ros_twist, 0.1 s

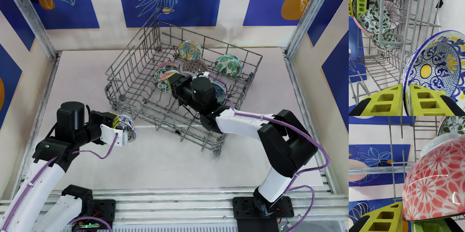R 404 10 228, 78 61 -16, -11 -11 -99, 6. L 242 185 220, 66 -50 -56, -59 13 -80, 4. Camera -179 -4 938, 52 0 -86, -2 -100 -1

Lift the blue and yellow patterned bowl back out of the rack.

right_twist: {linear: {x: 0.014, y: 0.022, z: -0.017}, angular: {x: -0.03, y: -0.01, z: -0.03}}
right_gripper: {position: 0.000}
left_twist: {linear: {x: -0.005, y: 0.013, z: -0.001}, angular: {x: 0.02, y: 0.02, z: 0.11}}
left_gripper: {position: 0.000}
